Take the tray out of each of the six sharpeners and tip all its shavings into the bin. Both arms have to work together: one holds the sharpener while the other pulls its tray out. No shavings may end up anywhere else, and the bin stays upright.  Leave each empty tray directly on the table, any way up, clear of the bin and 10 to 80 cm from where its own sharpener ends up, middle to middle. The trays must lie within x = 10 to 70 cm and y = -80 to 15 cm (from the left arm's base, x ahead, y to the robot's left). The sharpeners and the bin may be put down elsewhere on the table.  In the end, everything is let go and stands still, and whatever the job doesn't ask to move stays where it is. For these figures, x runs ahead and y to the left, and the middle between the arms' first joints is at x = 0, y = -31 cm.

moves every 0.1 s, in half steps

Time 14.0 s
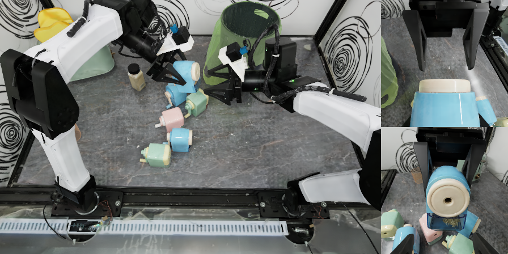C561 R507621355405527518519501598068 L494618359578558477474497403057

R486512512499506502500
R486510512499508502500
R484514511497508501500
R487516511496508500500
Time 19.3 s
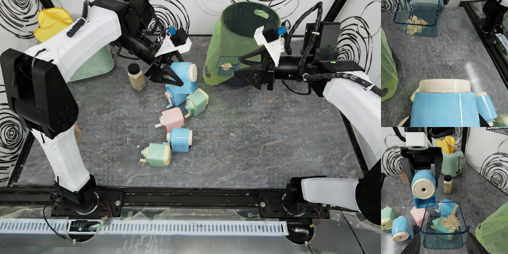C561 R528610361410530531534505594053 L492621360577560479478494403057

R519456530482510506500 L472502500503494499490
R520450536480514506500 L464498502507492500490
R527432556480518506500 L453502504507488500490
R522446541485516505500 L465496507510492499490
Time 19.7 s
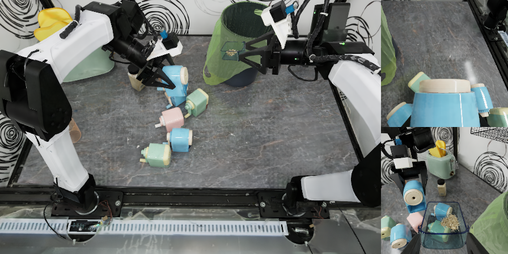C561 R531603368411530535540513591053 L485624360577562482484491402057

R525454543484516504500 L462500509510492499490
R527460549481520505500 L453506511511490502490
R527460549484518504500 L457506509509492501490
R529462553484520504500 L447508510510488503490
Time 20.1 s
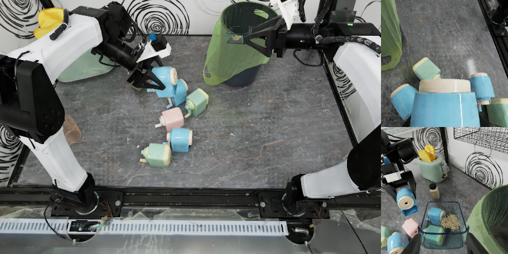C561 R533599375414531540547519586053 L478627362576563486491490401057

R531464556481520505500 L443512512510488503490
R535466570481524505500 L430518511509484505490
R539472575481524505500 L424522517510484506490
R539482575478524505500 L424522517510484506490
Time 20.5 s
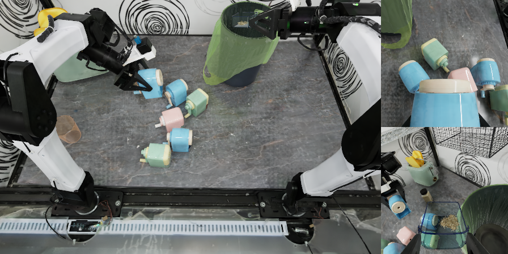C561 R538595387418534546555528578053 L465632364575566495503490401057

R542486577478524505500 L427522516510484506490
R542488577481526505500 L427522516510484506490
R540490576481526505500 L427522516512484507490
R536490564484522504500 L427522516511486509490
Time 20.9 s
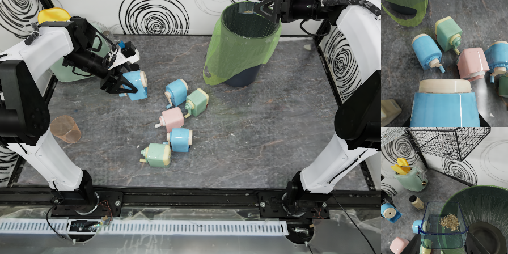C561 R543595398422537551563536569053 L454637367572569503514490401057

R533490557486520503500 L427522516511486509490
R524490533455530529500 L426524518509486508490
R517490515425542555500 L426528518508484510490
R511490505401554575500 L426532518506484509490
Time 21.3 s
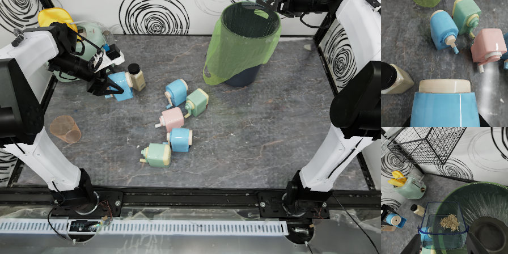C561 R546595405425539554565559547053 L439642370568573513527492404057

R509488501390560585500 L426536518505484510490
R508486502385564589500 L429544518504482509490
R508486502383564593500 L431554517503480511490
R508484502415548568500 L457544514502488508490
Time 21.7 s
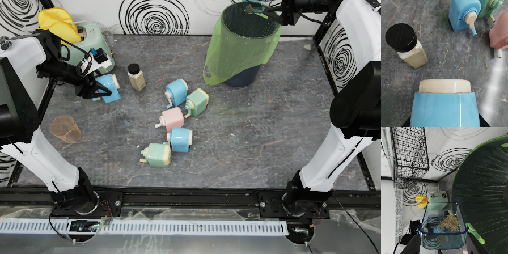C561 R546595405426538555538592487053 L427648371562576521538495408057

R508484502422544563500 L474550512500490507490
R508484502427542559500 L485552514501490505490
R508484502430540558500 L487558511500488504490
R508484502449530542500 L489544510501490503490
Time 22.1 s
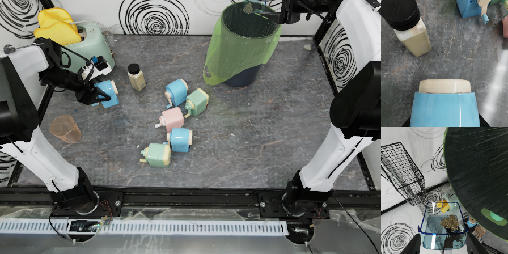C561 R546595405426538555507586449053 L425655371558578523542496409057

R508484502438536552500 L492534514503492502490
R508484502426542560500 L496530514503492502490
R508484502435538554500 L498526511502494501490
R508484502457526537500 L499524509
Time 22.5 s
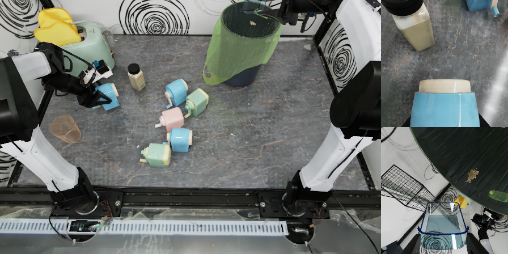C561 R546595405426538556480566428053 L424658372556578526545497411057

R508484502479516520500 L500522507
R508484502492508509500 L501526505
R508484502500504504500 L502528504
R508484502535486477500 L502528504
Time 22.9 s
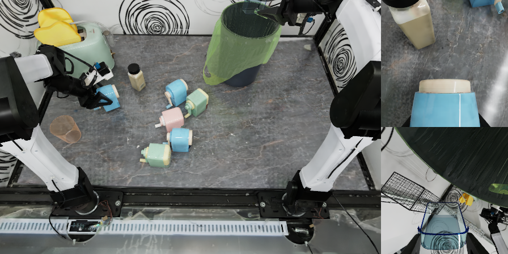C561 R546594405426538556471556423053 L424661372556579526546497411057

R508484502571468449500 L502526504
R507484504600452427500 L502520504
R505484503616442413500 L502516504
R505484503624438407500 L502512504
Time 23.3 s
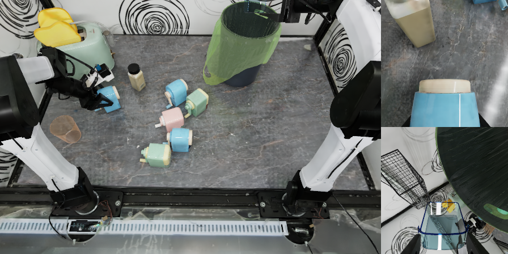C561 R546594405426538555507586450053 L423663373556579527546498411057

R505484503628436405500 L503510502
R505488503629436403500 L503510502
R505488503629436403500 L504510500
R505488503597452428500 L504508500
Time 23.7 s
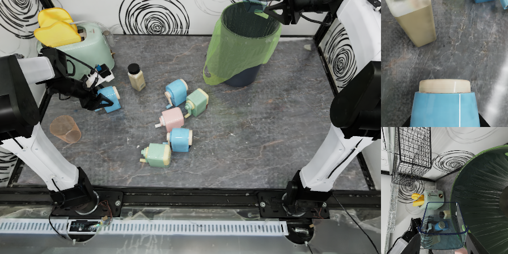C561 R546595405426539554552585510053 L423664373556579527546497411057

R505488503563470454500 L504504500
R505488503536484475500
R505488503523492486500
R505488503515494490500
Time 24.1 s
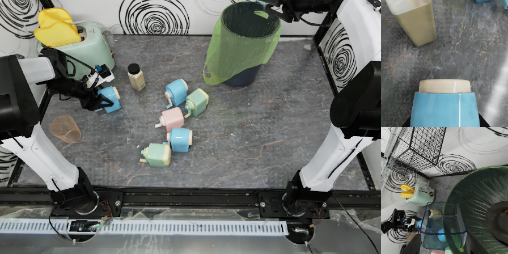C561 R546595405426539554560574529053 L423664373556578527546497411057

R505488503511496493500
R505488503509498496500
R502496501
hold
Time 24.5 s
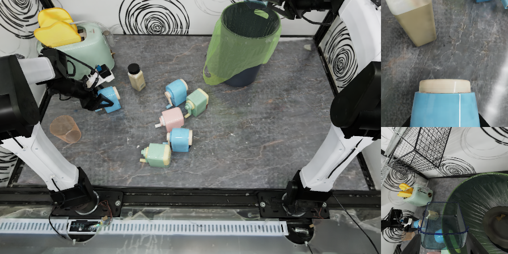C561 R547593405426538555562571534053 L423664373556578527546497411057

hold
hold
R513500489501502498500 L500500500501500498523
R524498480503504495500 L500500500501500498523
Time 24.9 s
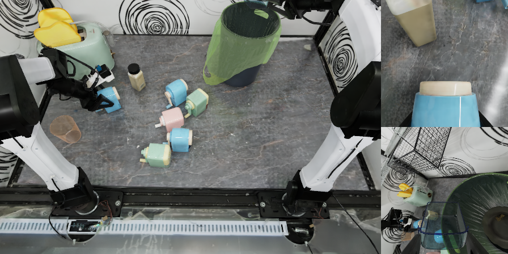C561 R548594406427539556562571533053 L423664373556578527546497411069

R546492462503506490500 L501500498500500500517
R557478445508506486500
R561468430512506484500 L501470498
R560468424511504481500 L501442498
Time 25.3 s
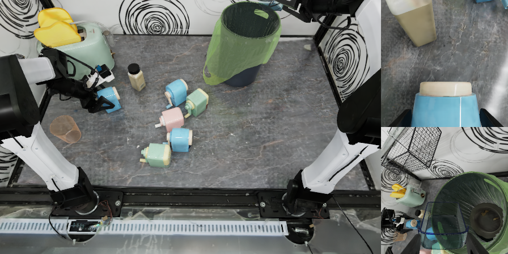C561 R559592400432541561568565533053 L424664373556578526546496411078

R549478431508502484500 L503414495500500500515
R539488439505500484500 L507390492504502500515
R533496445503500488500 L512380484504502500508
R518498455501498491500 L511412481
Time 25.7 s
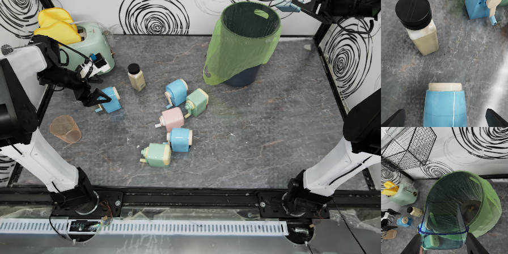C561 R567590394437543565575557534053 L424651373556578528546498411092

R525496447501500491500 L528436458500508500500
R532494440505502489500 L542452439498514499500
R527494444503502490500 L539460444498514499500
R530498439505502489500 L541468436501516498500
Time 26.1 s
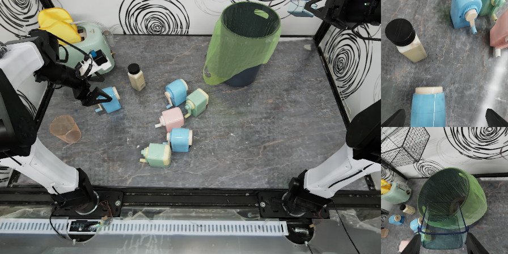C561 R574589388442545568579552533053 L428644367558578525543497410092

R532504435506500487500 L545478429501518498500
R539522428507502485500 L554484416501520498500
R541528424507502485500 L558478416503522499500
R528534426509500485500 L556476419504520500500
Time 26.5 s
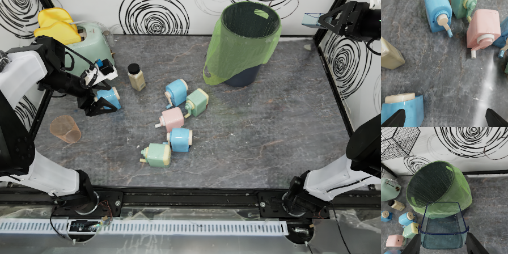C561 R584593380450548572585544530053 L436643356560577519535496406092

R524536430510498483500 L553478420503520499500
R519546434512498484500 L554482418503520499500
R519548441515498483500 L553484417501520498500
R517552449515500483500 L553484417501518498500
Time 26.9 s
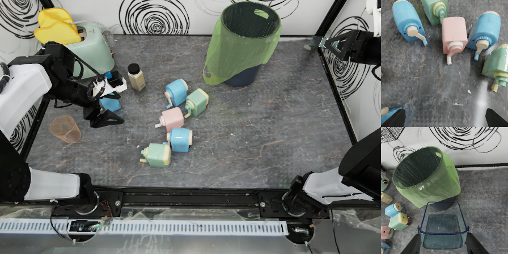C561 R589602370455550574588537529053 L444641346562577515526498403092

R515552455516500482500 L553484417499518497500
R514554462517500480500 L551484419499516497500
R514556466518500478500 L551486419498514496500
R510560471518500478500 L549492420498514496500
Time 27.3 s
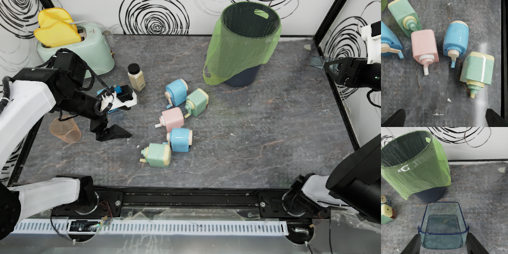C561 R593613363462550578592527527053 L453639333564576509514499401092

R510562476518500478500 L550496421497516498500
R510562480518502478500 L550514430497512498500
R510562483518504478500 L549528438498508499500
R511564486518504478500 L533542464
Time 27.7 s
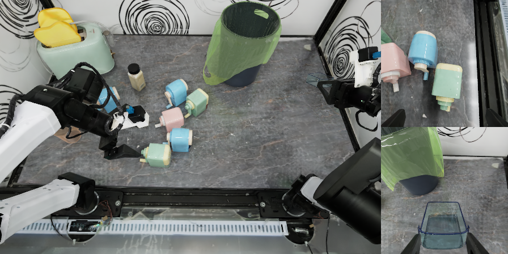C561 R594628359469549581595517527053 L463642318566575497502495400092

R515564486519506476500 L521542492503494502500
R520564486517506475500 L508526517508490502500
R523564486517506475500 L503512523510492503500
R530560485514504481500 L499500521512494503500
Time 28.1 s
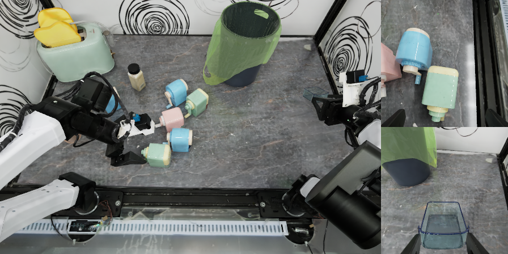C561 R596640356475547585597508524053 L465646317567574497504493400092

R533554485511502486500 L498500515510496503500
R523534488509498489500 L495500511510496503500
R507532497509496494500 L495502509509498505500
R493532503507494497500 L496502507507498504500
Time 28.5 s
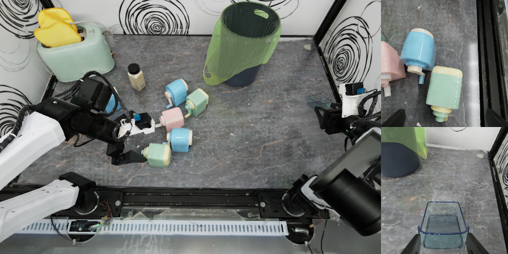C561 R602648354481546587598500521053 L465646318566575500505496400092

R491536506504494500500 L497500505
R491532506503494502500
R492518505504496500500
R488514504503496502500
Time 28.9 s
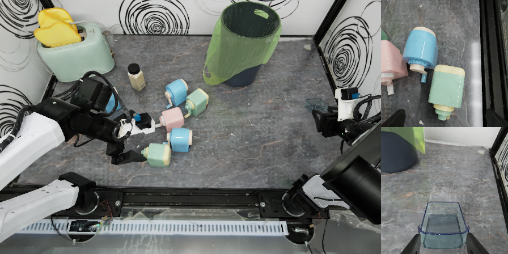C561 R603653354481546587598499522053 L465646319565576502506498400092

R484514507503496502500
R481518507501496505500
R480522506500498507500
R484520507500498507500
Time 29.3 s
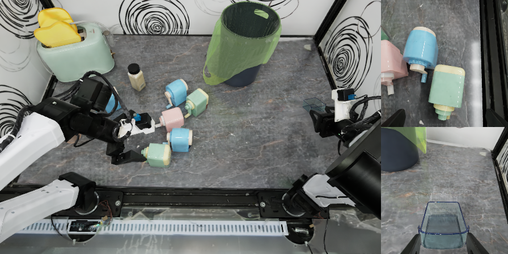C561 R602655356480544587597498523053 L465646319565576502506498400092

R485518505499500506500
R489512503499500506500
R488508500499502506500
R489508498498502508500
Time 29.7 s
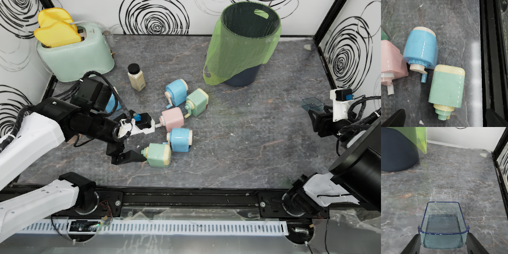C561 R602656357480543588597497524053 L465646319565576502506498400092

R489510495498502508500
R489510495495500509500
R489510495495500509500
R489508495496500507500
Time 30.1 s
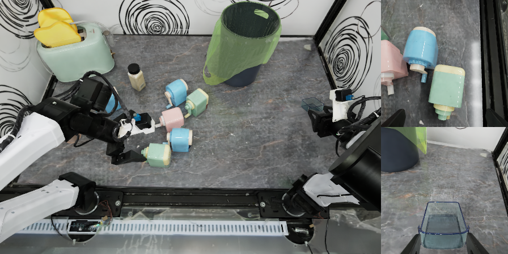C561 R602656357480543588597497524053 L465646319565576502506498400092

R490508497496500507500
R493508496497500505500
R497504498
hold
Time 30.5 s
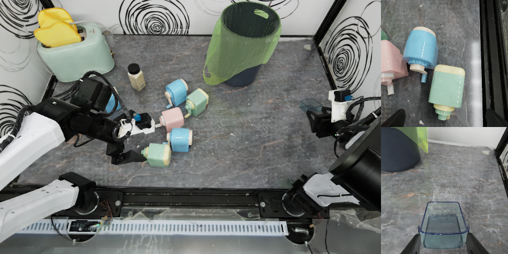C561 R601657356479544587597500524053 L465646319565576502506498400092

hold
hold
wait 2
R500520500 L507522500
R500540500 L512544500500504500500
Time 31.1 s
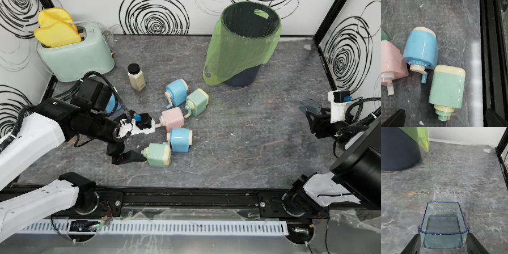C561 R600659356478545587597502524053 L465647318565576502505498400092

R502550501 L516564500
R506538506505500496500 L517564506501504498500
R512520512509500489500 L518552513
R515502514510500487500 L515532518507500497500
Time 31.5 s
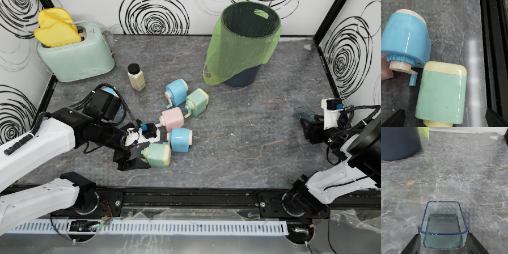C561 R599667355477545586597504524053 L467658317565576498503495400092

R511508509508502491500 L514526515507500497500
R509512505503502495500 L512520514507500497500
R506516501 L511526509
R504520500 L509526505
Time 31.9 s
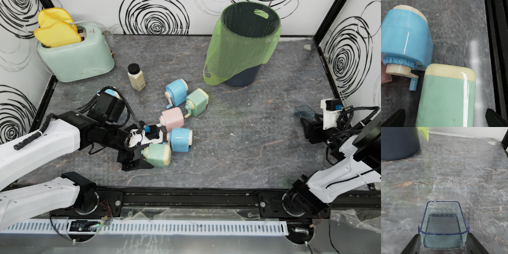C561 R600668356477543588597500525053 L468661318566575498502496400092

R504522498 L509524505
R503526495 L506522506
R501528494495504501500 L506524506
R502530492493504500500 L503522507
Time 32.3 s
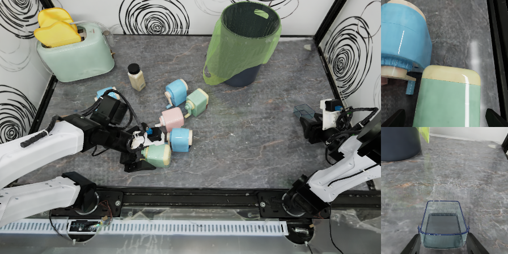C561 R600668357476540588597499526053 L469664318566575498502496400092

R501528491492504502500 L501518505
R502528489490506501500 L501512505
R502528489489506503500 L500508504
R502526489489506503500 L499508502
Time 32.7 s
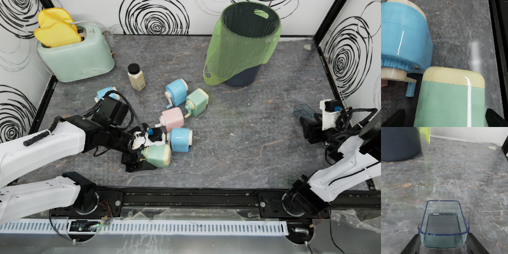C561 R600669358476539589596498527054 L470664319567575499502497400092

R502528489489506503519 L497510501501498503460
R502528489489506503519 L497510501501498503460
R500516493493504500512 L496508502501498503467
R504494500 L496506502501498503484
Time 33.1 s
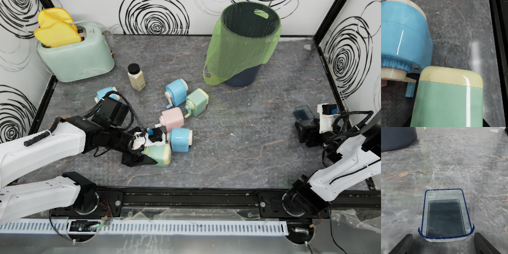C561 R600674355479546586597503522071 L470664319567574499502497400056

R504486505505498496500 L497506501501500503485
R503484507508498495500 L497506501501500503485
R503484507508498495500 L497506501
R503486507507498497500 L497506501
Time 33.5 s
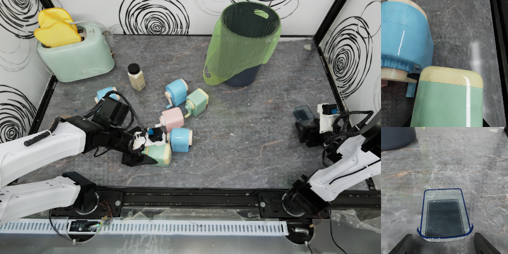C561 R600674355479546586597502522071 L470664319567574500502497400056

R501488505507498497500 L496506500
R501490505 L496506500
R500492504 L496506500
R499496502 L496506500
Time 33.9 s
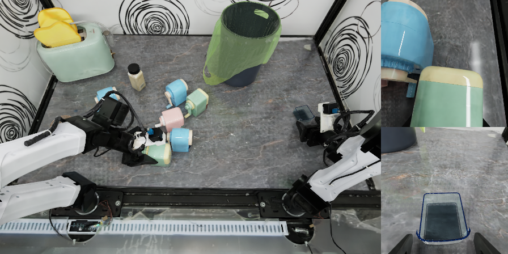C561 R601672356479544587597500523071 L470664319567574500502497400056

L496506500
L496506500
L496506500
L496506500
L496506500
R499474495 L496480495500500496490
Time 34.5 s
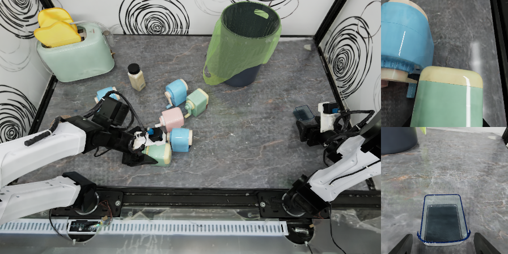C561 R600672356479544587597500523071 L470664319567574500502497400056

R498446492 L496454491501500487490
R477426491499492502521 L500444469501500482490
R460430490497484505521 L508440451502502478490
R450456486491482511511 L514448443496504479490
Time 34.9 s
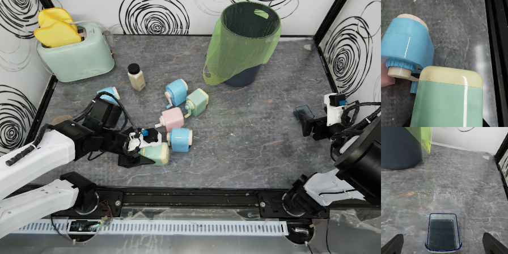C561 R599658356478540589596494526092 L469659316570571505504503400056

R429476485488474516500 L514450434491504480490
R417482487490468517500 L515446432489504479490
R435488491492474514500 L512456449490502482490
R443486494495478509500 L507446488490502485490
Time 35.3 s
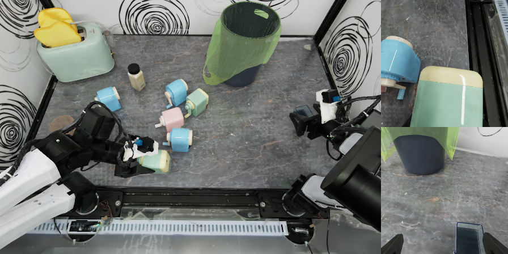C561 R588655355464541584592500539092 L470653308575566504503503400056

R448484497496480507500 L504436524489500487490
R443478498500476504500 L505416545492502486490
R442472500500476504500 L519392561504508479490
R440472499501476505500 L526390560508514475490
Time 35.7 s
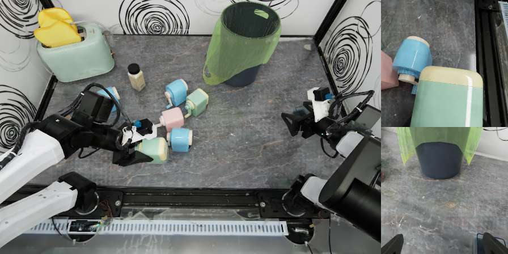C561 R579652354453540579586501550092 L469647317574567503508495400056

R442472500501476505500 L528402554507516476490
R434470500501474505500 L531412554506518478490
R427466500501472505500 L537414555505520480490
R418460500501468505500 L544412559506520478490
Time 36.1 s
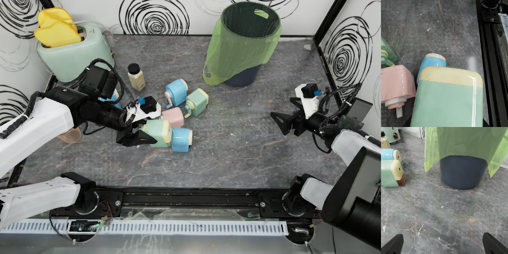C561 R569649354443538573579501562092 L472641326575566499505493400056

R418458500500468507500 L544416562506518478490
R420458501499468509500 L545422560505516480490
R420460501498470508500 L544422559505516480490
R418460500498470508500 L545422560505516480490
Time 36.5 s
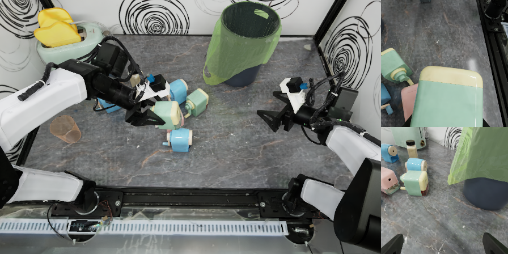C561 R555643354429535561565500576092 L478635337576564495500493400056

R419460502499470506500 L545422560502516480490
R421460503500472507500 L545422557501516479490
R421460506500472507500 L546422556501516479490
R422458509501472505500 L543424552500516481490
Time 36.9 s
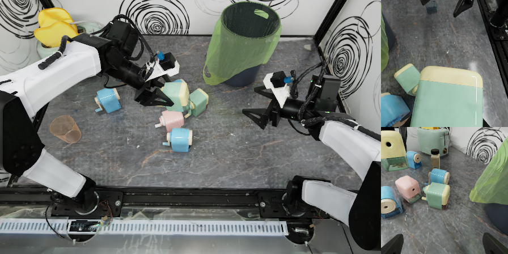C561 R539637352416532544547502588092 L485629351577563492495494400056

R423456512503470507500 L543424552500516481490
R423452512504470505500 L538430542499516483490
R424452510504468505500 L532434531497514482490
R426450511504474505500 L523446509497512482490
